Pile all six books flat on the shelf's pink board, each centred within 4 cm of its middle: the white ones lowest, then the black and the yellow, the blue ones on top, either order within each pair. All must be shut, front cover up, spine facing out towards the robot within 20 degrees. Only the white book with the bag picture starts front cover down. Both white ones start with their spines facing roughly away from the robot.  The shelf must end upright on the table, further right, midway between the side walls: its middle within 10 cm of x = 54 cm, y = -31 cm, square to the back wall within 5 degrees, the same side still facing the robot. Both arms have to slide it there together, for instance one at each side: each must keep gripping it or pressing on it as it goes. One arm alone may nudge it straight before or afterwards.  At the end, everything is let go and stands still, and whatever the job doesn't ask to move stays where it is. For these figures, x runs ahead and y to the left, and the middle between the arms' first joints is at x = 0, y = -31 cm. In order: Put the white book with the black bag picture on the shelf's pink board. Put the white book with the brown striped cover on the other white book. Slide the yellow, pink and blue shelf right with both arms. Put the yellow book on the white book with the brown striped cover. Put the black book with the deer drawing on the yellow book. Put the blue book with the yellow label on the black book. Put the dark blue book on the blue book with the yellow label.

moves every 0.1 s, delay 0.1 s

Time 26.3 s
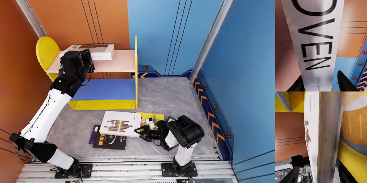C550 R496711336407531522530595495070 L435601398497511599499401511054

R484498509497503503500 L499529398489500501500
R491498507497503502500 L494509407495499500500
R498493506497503501491 L487517439496495501500
R498488505498502501491 L492547462490495505500
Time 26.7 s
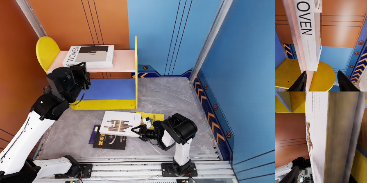C550 R491712337407529523528596493068 L437600368503512599497401512054

R498482504498501501484 L505566483483503521500
R497475504500500503489 L511564493482511533500
R497471503501499503471 L515555495483519542500
R497471504501499503477 L519556495482526548500
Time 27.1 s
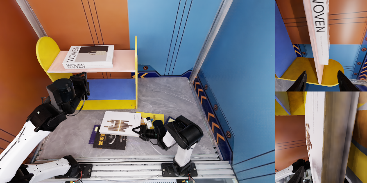C550 R492710337408532524530595490046 L439609361505519598511402518054

R496469504501499503467 L520560492482531551506
R497471504501499503477 L521562491482535552506
R497481502499499502484 L521561485484539550505
R500495500496500500488 L521559481486542549500
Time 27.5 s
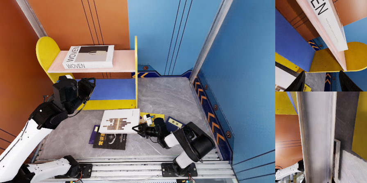C550 R491701338407527525527596495020 L443618361517532593550416520060

R499499500496500500489 L520556476488545546500
R500499500496500500489 L519555473489547544500
R505485497502497497490 L517552469491549540500
R510471494508494494490 L517549465492551537500
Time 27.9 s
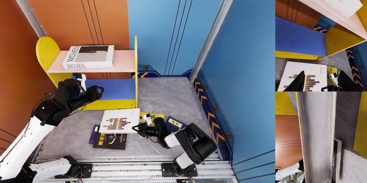C550 R491700338407528525527596495020 L450631357536552578586450493061

R516450487518489490490 L516543460495554533506
R519433484527484488490 L515539457497556529506
R521420480533479486490 L513534453499557524506
R524419475535477484490 L513530450500558519500
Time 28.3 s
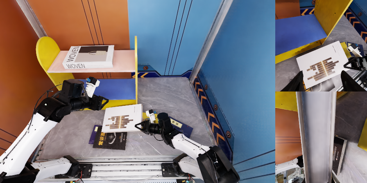C550 R497685337409533526537592513020 L454640350550565557584478451067

R525433471535472480490 L513524447502559513500
R526444469537468479490 L513519446503560508500
R521463471538462479490 L511513447504556503505
R517477473538458480490 L510508448505552499505
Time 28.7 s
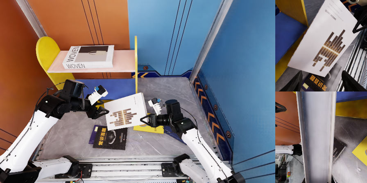C550 R505662335413544522548570553020 L458644341565570531549494413070

R513488475538455482490 L507505453503542496500
R512489478538454483490 L505502459501534494500
R511485481538457487490 L503503468496523496500
R511484485537461488490 L502504475493514497500
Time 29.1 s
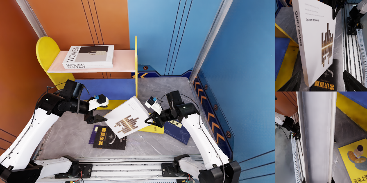C550 R510661331420560505532536588020 L460644333574566513512506401074

R510487488530469491490 L500505479491508499500
R508488491524475493490 L499506480489505500500
R504490494515483498490 L498507481488503500500
R501490495509490501490 L498507482488502500500
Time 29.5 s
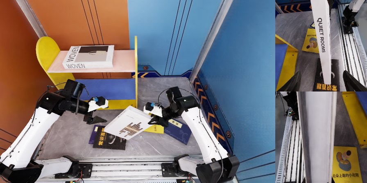C550 R514659329428570499506507600019 L461643331576564508504508400074

R498490497505495503490 L498507485489501501500
R497488498503498504490 L498507488491501501500
R496487499502499505490 L498506491493500502500
R496487499501500505490 L498505494495500501500
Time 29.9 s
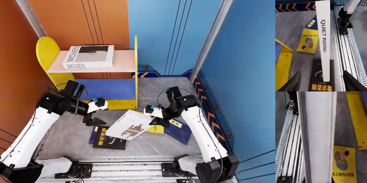C550 R515660328430571498499502600019 L461644328577564503502502400074

R496488499501500505490 L499504497497500501500
R496490498500500505490 L499503499
R496492498500500504490 L500502500
R497494498500500504490
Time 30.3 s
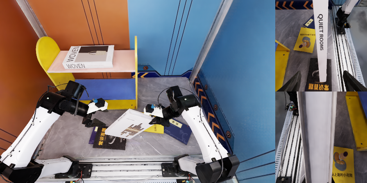C550 R514658329429571499499500600019 L461645327576565500502499400074

R498495498
R499497499
hold
hold
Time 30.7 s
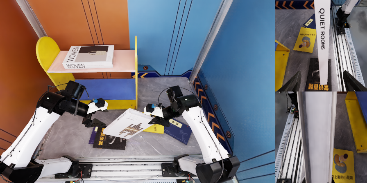C550 R513657328427568499498500600019 L461645327576565500502499400074

hold
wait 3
L509508501
L518515501
L525521502
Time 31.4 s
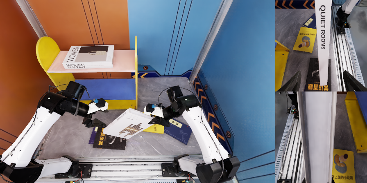C550 R513657328427568499499501600019 L461646327576565500502498400074

L528519504504498500500
L525513508506496499500
L523509510506495499500
L514501511507495498500
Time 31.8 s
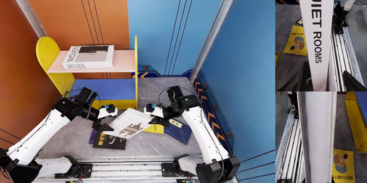C550 R513656328427568499499500600019 L470656325575566494498493400074

L507496510507496498500
L503494509506496499477
L501493506505497499477
L500494505505498499488
